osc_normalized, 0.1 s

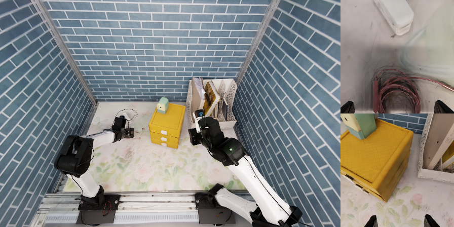R 256 -187 318, 76 20 -62, 26 -97 0, 50. L 414 241 41, 58 4 -81, 7 -100 0, 85. Camera -117 -51 891, 64 -2 -77, -1 -100 2

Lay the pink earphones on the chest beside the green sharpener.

[0.000, 0.000, 0.000, 0.000, 0.000, 0.000, -0.11, 0.009, 0.002, -0.037, 0.001, 0.006, -0.003, -0.89]
